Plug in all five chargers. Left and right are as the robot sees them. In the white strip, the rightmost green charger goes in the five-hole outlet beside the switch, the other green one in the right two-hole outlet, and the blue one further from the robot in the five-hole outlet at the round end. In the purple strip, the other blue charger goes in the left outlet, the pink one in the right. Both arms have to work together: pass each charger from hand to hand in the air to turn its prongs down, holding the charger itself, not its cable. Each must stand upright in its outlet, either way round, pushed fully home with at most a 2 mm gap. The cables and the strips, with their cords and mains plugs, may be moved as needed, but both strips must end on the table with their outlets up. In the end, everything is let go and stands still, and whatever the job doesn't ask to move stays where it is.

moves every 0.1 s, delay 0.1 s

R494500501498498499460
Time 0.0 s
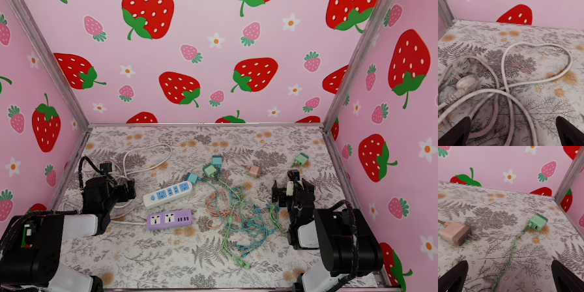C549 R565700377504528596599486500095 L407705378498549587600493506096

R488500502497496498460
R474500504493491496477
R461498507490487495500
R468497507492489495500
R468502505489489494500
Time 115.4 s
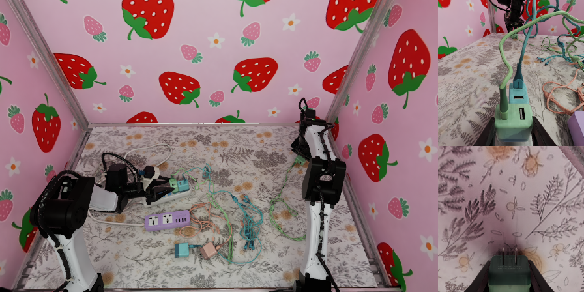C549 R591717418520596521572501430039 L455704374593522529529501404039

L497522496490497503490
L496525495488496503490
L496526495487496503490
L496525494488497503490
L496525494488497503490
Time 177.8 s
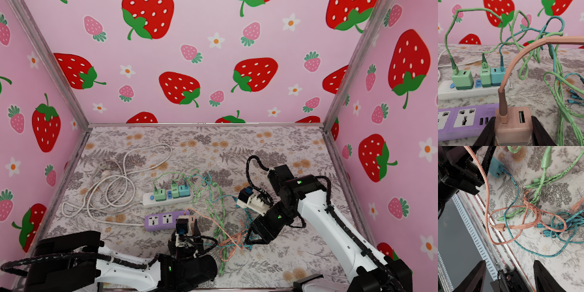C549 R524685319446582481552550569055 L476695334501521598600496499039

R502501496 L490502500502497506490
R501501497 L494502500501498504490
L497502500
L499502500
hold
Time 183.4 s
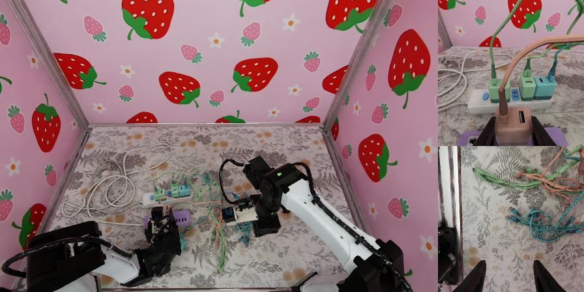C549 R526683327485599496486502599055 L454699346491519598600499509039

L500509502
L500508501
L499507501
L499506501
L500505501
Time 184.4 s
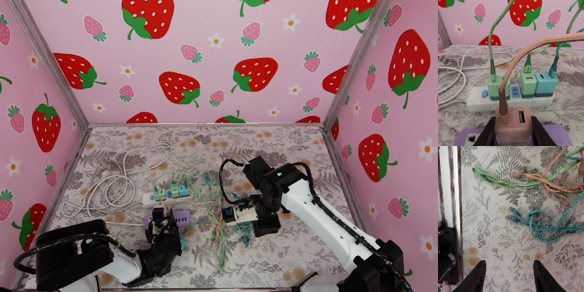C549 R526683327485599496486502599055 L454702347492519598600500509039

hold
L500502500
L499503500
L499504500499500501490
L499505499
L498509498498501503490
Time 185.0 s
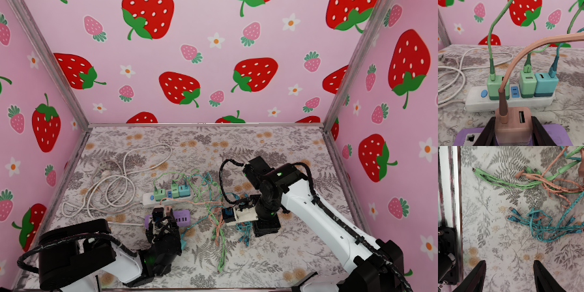C549 R526683327485599496486502599055 L454702347492519598600499509039

L498513498497501504490
L497516497496502506490
L496519496494502508490
L495522495493503510490
L495525494491504512490
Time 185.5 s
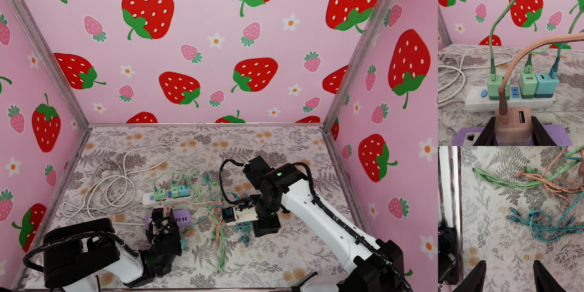C549 R526683327485599496486502599055 L454702347491518598600498510039

L494528493490504514490
L493531493489505515490
L494530493490505514490
L494530493490505514490
L495525494491504512490
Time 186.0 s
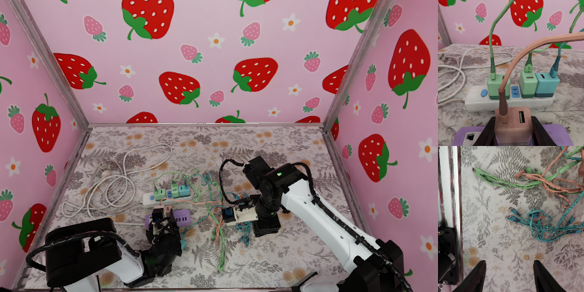C549 R526683327485599496486502599055 L454703347491518598600498509039

L500500500500500500490
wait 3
L500503500
L500503500498501502490
L500504500498501502490
L500505499498501503490
L499508499497502504490
L499510498496502505490
L498514497495502507490
L497517497494503508490
L496521496493503510490
L496524495492504512490
L495527494491504513490
L494529493490505514490
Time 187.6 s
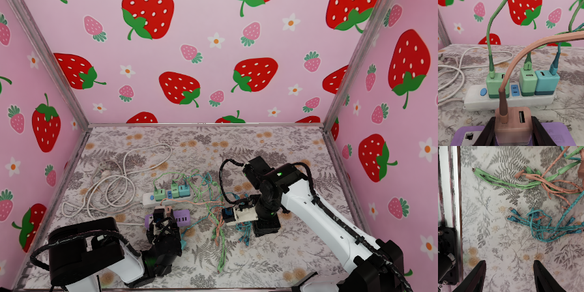C549 R526683327485599496486502599055 L454704347491518598600499509039

L494529493490505513490
L494529493490505513490
L495525494491504512490
L496521495492504510490
L496520495492503509490
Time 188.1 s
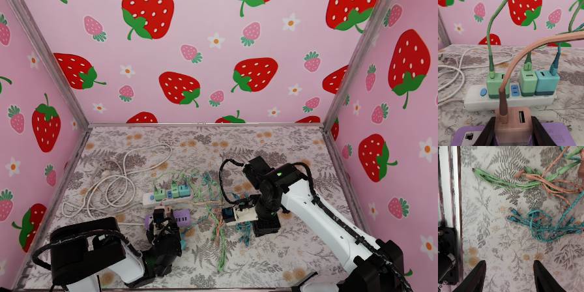C549 R526683327485599496486502599055 L454704347491518598600499509039

L497516496494503508490
L498512497495502506490
L498511497495502505490
L499508498496501504490
L500504499498501502490
L499504499498501502490
L499504499498501502490
L499504499498501502490
L500504499498501502490
L499504499498501502490
L499504499498501502490
L499504499498501502490
L499504499498501502490
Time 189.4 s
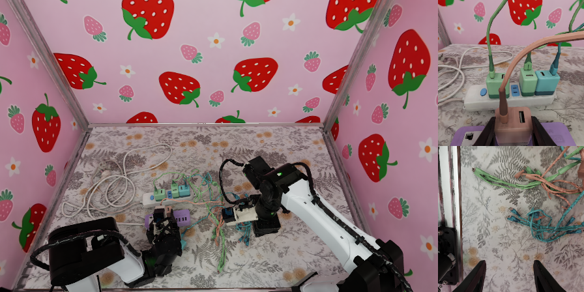C549 R526683327485599496486502599055 L454704347491519598600499509039

L499504499
L500504499
L500504499
L500504499
L500504499499501502523
L500503499499500502523
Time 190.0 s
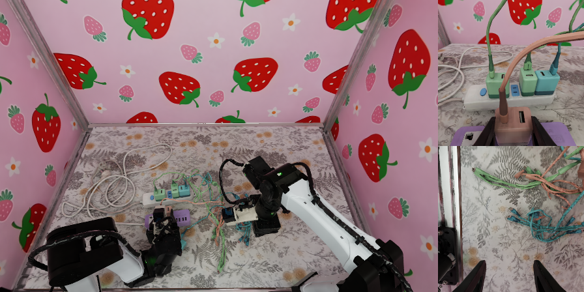C549 R526683327485599496486502599055 L454704347492519598600499509040

L500504499499500502522
L500497500
L501494501503499496500
L501492501503499496500
L501493501503499496500
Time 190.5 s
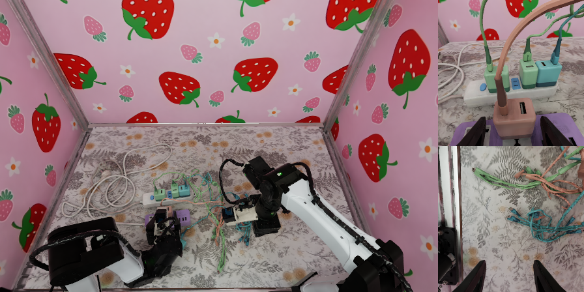C549 R526683327485599496486502599055 L454707346493522597600505506062

L501492497502499497500
L501492492
L499487485498499498500
L498483478494500499500
R493499499500497501500 L492476479487501499500
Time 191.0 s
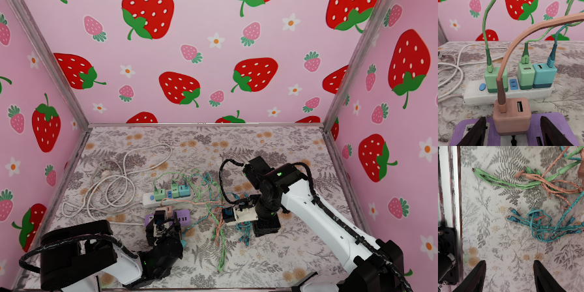C549 R526683327485599496486502599055 L455704344494522597600500506062

R486499498500494501500 L485477480481502502500
R472499497499489502500 L474481484479507507500
R461500496498484503500 L467487485478513511500
R466500496498487502500 L469497489481512512500
R465500496498486503500 L472496492485516513500
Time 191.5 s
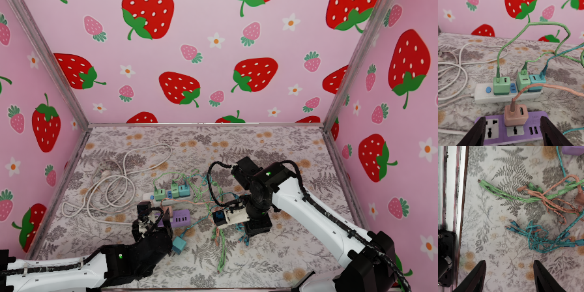C549 R518682326484598493475502597055 L450688339503535594600490501062

R463499495498484503500 L476494494488521513500
R463500495498484503500 L478488495492521510500
R460502494498483502500 L483483496497524507500
R460502494497482502500 L489488497499527508500
R463501495498484502500 L494491498499526507500
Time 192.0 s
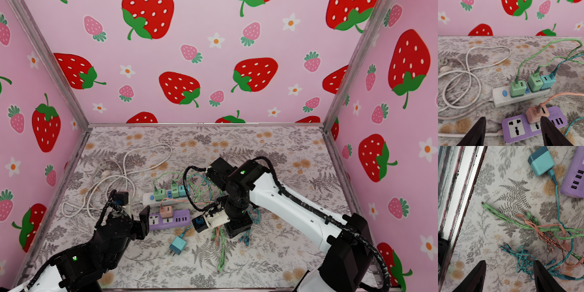C549 R503682325483598489456503590055 L436681340514542590599494488062

R464507496497483502500 L500489498502527505500
R464512496497482502500 L506487498504529503500
R466514497497483502500 L507484498506527501500
R464518499497482502500 L511482496506524500500
R464520501497482503500 L517482494507522500500
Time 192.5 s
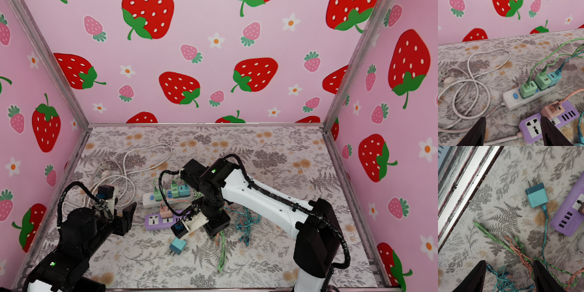C549 R488685325483597483439503579055 L427679342526542587596497473062

R464521503498482503500 L516481495507518500500
R464524502498481503500 L512481496507513500500
R466524500498482503500 L509482498506509499500
R468522500498483503500 L509483498506507499500
R478516498498487502500 L507483499506505499500
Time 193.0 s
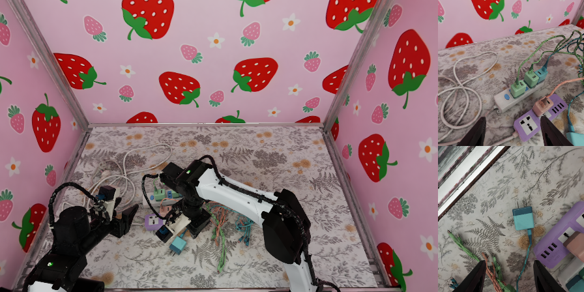C549 R474693327484596478424502565055 L430678341538541583591498459062

R484516497498490501500 L505483499506504500500
R489516495498492500500 L505483500506504500500
R490517494498493500500 L504484500505503500500
R491518494498494500500 L502489500504502500500
R492516495498495500500 L501494500
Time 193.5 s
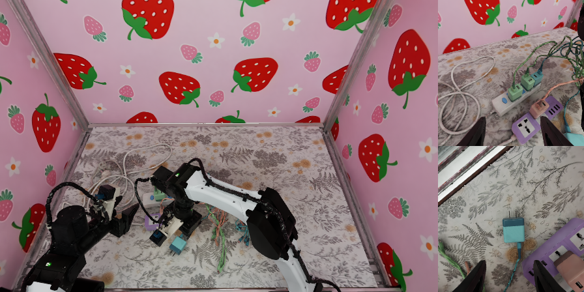C549 R468698327485596476418501558055 L431675341541538583590499456062

R494513495498496500500 L500498500
R496514495498497499500
R496514494498497499500
R497516493498498499500
R499516492498498498500
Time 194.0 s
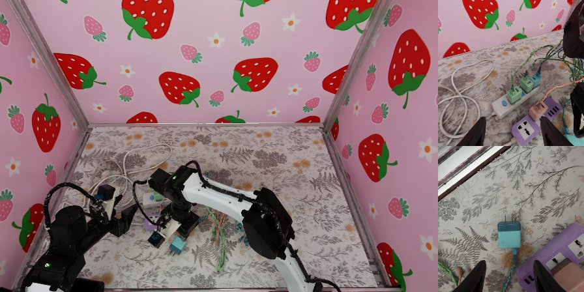C549 R466700327483596476417500556055 L432674341542537583589500455062

R501515492497498498500
R502513493497499497500
R503512494497499497500
R504512494497499497500
R504512493497499497500
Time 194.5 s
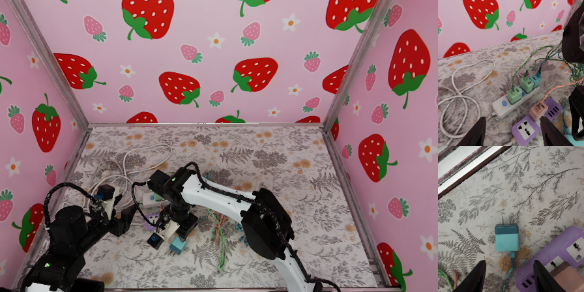C549 R465701326483596476417499555055 L432674341542536583589500455062

R503511494497499497500
R502507496498499498500
R501502498
hold
hold
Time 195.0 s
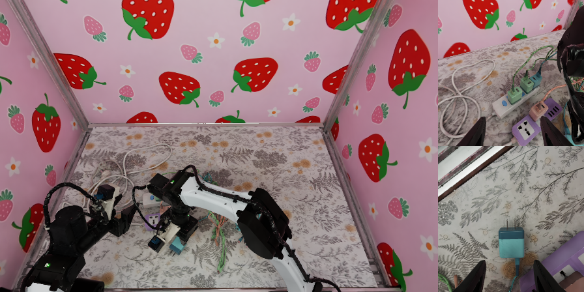C549 R466704325485595474416502554055 L432674341542536583589500455062

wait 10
R499504499
R497509498
R495517496
R491521497
R489522497
R487521499
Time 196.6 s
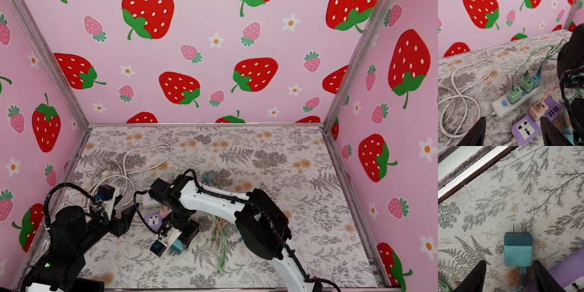C549 R467708323488595472415505553055 L432674341542537583589500455062

R488520501
R490519501
R491518501
R491517500
R492517500
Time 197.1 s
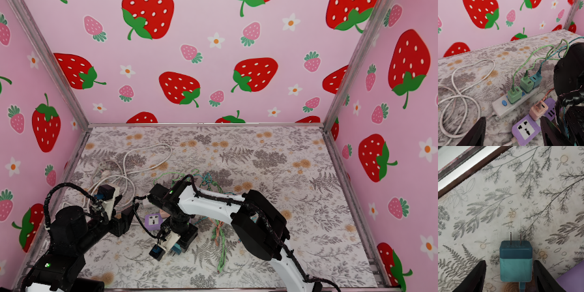C549 R465713322486595473415503553055 L432674341542537583589500455062

R492517499
R493515500
R493512501
R494510501
R495509501
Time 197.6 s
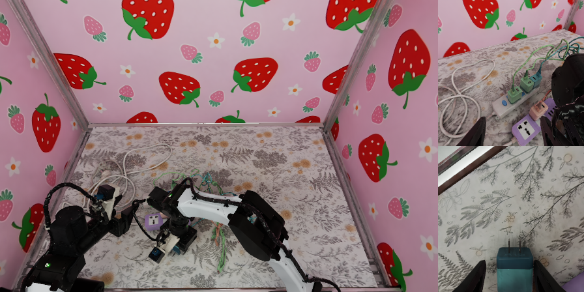C549 R464715321486595473415502553055 L432674341542537583589500455062

R495509501
R495508501
R496507501
R497504501
R498501501
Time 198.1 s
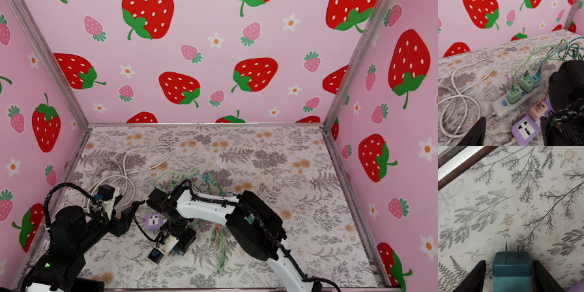C549 R463717321486595473416503554055 L432674341542537583589500455062

hold
hold
hold
hold
R500499500500499500460
R500499500500499500460
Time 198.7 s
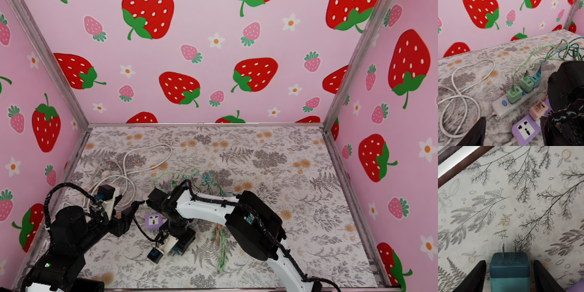C549 R463718322485595474416502554047 L432674341542537583589500455062

R500499500500499500461
R500499500500499500461
R500499500500499500461
hold
hold
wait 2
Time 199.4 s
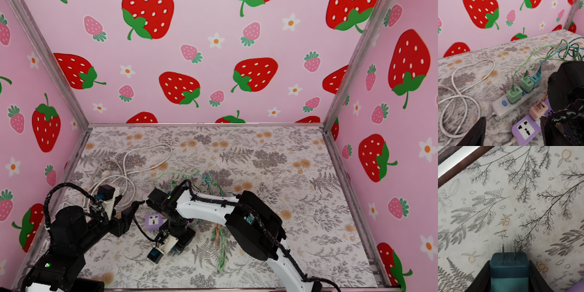C549 R463718321485595474416502554039 L432674341542537583589500455062

R502494499
R504489498
R508476495499501500490
R512463493499502500490
R516453489495506500490
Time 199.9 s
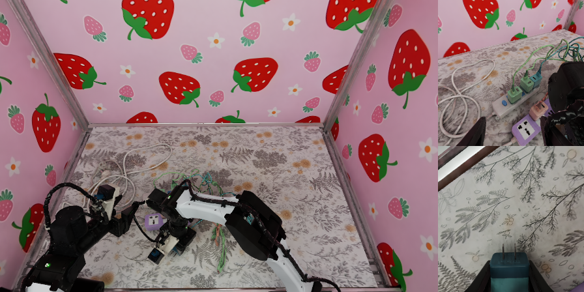C549 R464717321488595472416505553039 L432674341542537583589500455062

R517446487492510500490
R518448484488515500490
R520453482484519498490
R523456481482522497490
R525458480480523496490
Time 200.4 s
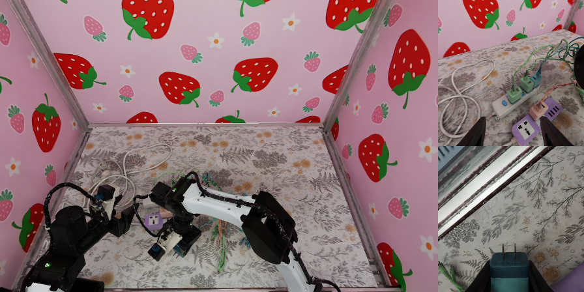C549 R469703316486592464422512561039 L432674341542537583589500455062

R525459478479523495490
R525460476479523495490
R523463478478523495490
R522465479478523495490
R518470485478523495490
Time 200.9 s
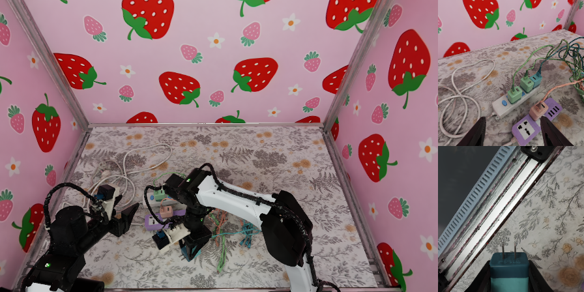C549 R476692310480584450438529573039 L432674341542537583589500455062

R515475488478523495490
R512479492478522495490
R510481493478522496490
R509481495479522496490
R509481495479522496490
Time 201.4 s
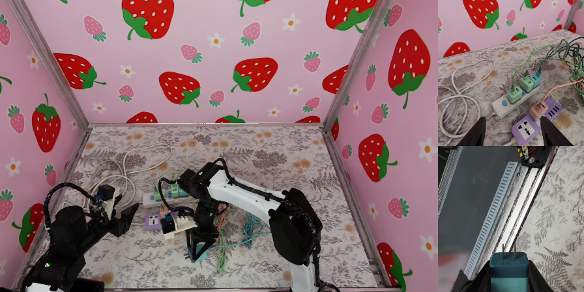C549 R481686308470571436462552576039 L432674341542537583589500455062

R508480495479522497490
R508480496479523497490
R507480496479523497490 L502500499
R506479498480522498490 L504499499501501500500
R504480499480522499490 L514499494504505502500
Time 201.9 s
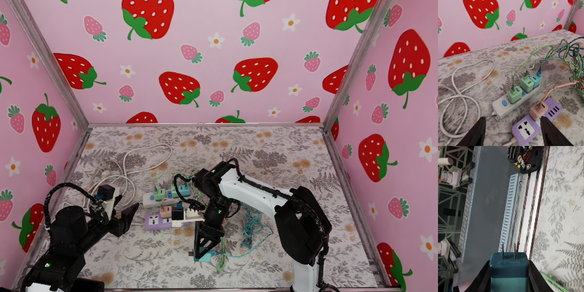C549 R484684308459559430483570569039 L432674341542537583589500455062

R504481500480522499490 L524499490507509504500
R503482500481522499490 L535497486510513507500
R503482501482521499490 L538495486513513508500
R501483501486517500490 L529493490512509507500
R501484502487516500490 L527492492514508507500
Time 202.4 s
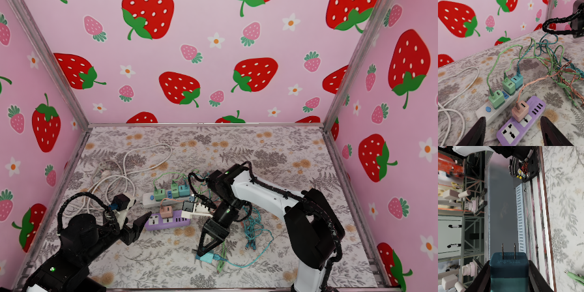C549 R487681307444545430505586551039 L444675335554533577580509441062

R502485502486517500490 L529490492515508508500
R502486502487515501490 L526492493514507507500
R502485503487516501490 L529493491514509507500
R502485504486517501490 L530492490515509507500
R502486503488515501490 L526492491513508506500
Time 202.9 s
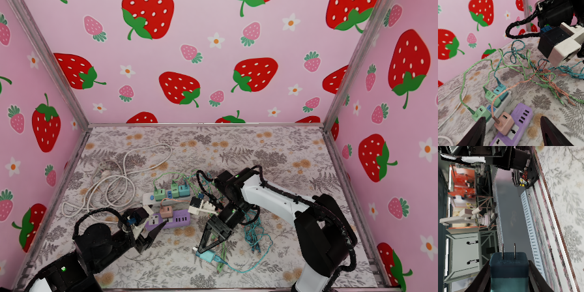C549 R488679308435538434515592537039 L455675330562529573570523432062

R502485504487515501490 L530492486514510506500
R501485505486516501490 L530492484515510506500
R502487504488514501490 L526493486514509505500
R502486504488515501490 L528493483514510506500
R502485506487516501490 L529492481515510506500
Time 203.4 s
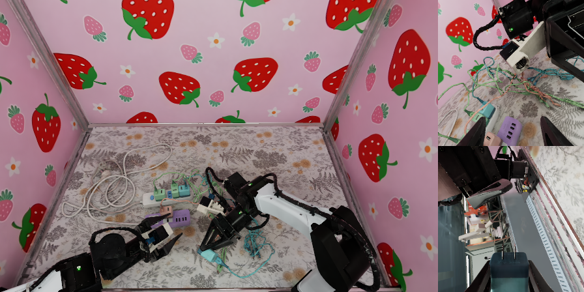C549 R490677308424530442525595517039 L468675323572525565553541426062

R502487505488514501490 L527492482513509505500
R502486507487515501490 L529493480514511505500
R502487508487515501490 L530490480515511504500
R503488507489513502490 L527488482514510502500
R505489509489514502490 L530488478514512503500
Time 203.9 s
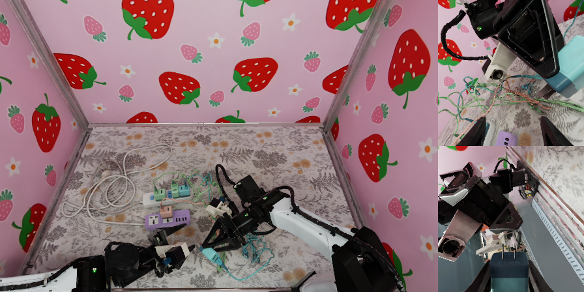C549 R492676308416526452531595496039 L479678315578526556535557426062

R507491510488515502490 L532485478515513503500
R507493509490513502490 L529484481512511502500
R509494510489514502490 L528481482511510500500
R511495512488516501490 L526480483511510499500
R516499513486518501490 L522482486508508499500
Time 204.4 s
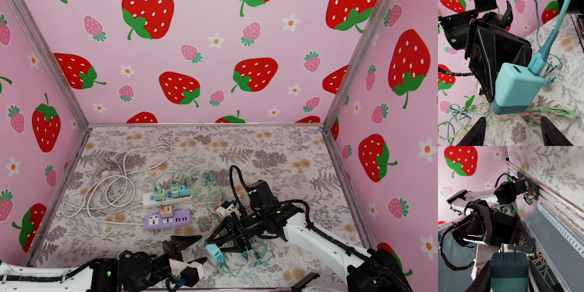C549 R496677310409522463532591474039 L489679308584526548518569430062

R517499514486519500490 L515484491506506498500
R516500514487519500490 L510484494503503497500
R514500513488517500490 L508486495502503496500
R511500512492514500490 L507487495501502497500
R510500512494513499490 L507488496501502497500
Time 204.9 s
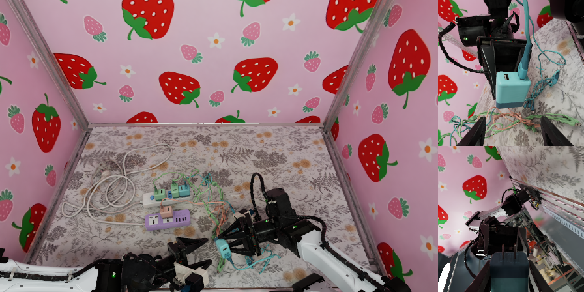C549 R502679312404519479527581448039 L492678306585525546515573433062

R509500511496511499490 L507488496501502497500
R509500510497511499490 L506490496501502497500
R508502509497510499490 L503494497
R507502507498509499490 L501497499
R507503507498508499490
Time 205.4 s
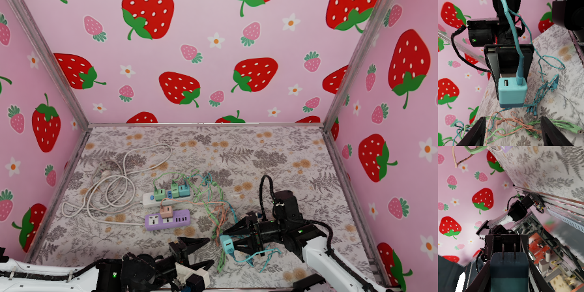C549 R505680315403519488523575438039 L493675305587522545516573434062

R507502507498509499490
R506502506499507500490
R504501505501505500490
R502500505502504500490
R502499505503503500490
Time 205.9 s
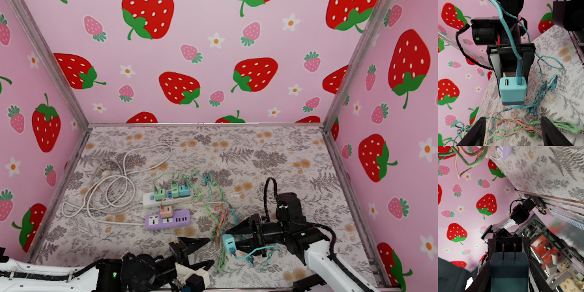C549 R507681315402520492520571433039 L493675305587522545515573434062

R502499505503503500490
R502499505504503500490
R501499504504503501490
R501499503503502501490
R500499502503501501490
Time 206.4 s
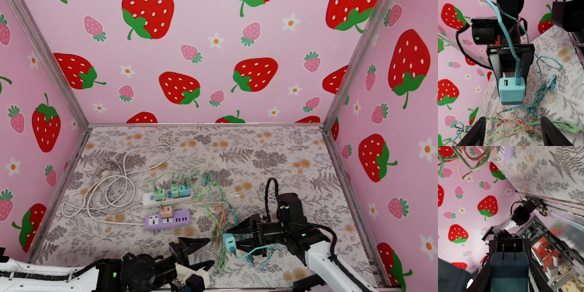C549 R507681316402520494519571433039 L494675305587522544515573434062

R500498502
R500498501
hold
hold
hold
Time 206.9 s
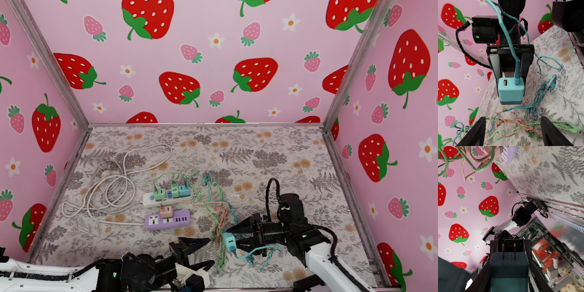C549 R507681316402520496518573434039 L494675305587522544515573434062

L508500503
L516500505
L522502508
L521502510
L517500510
L514499508501500499500
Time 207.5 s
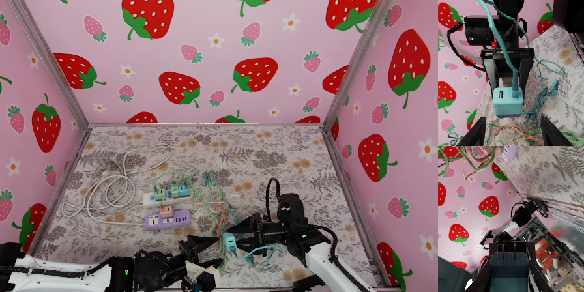C549 R507681316402520496518573434039 L499676306587523544514573433062

L512498506
L510500506
L509502506
L508503507
L508504507
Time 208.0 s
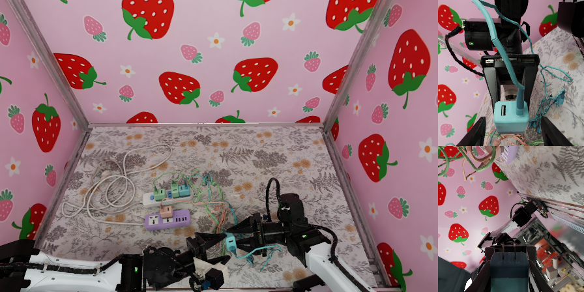C549 R507681316402520496518573434039 L505675308587522544515574434062

L506504506
L503503504
L501503503
L500503503
L500503503
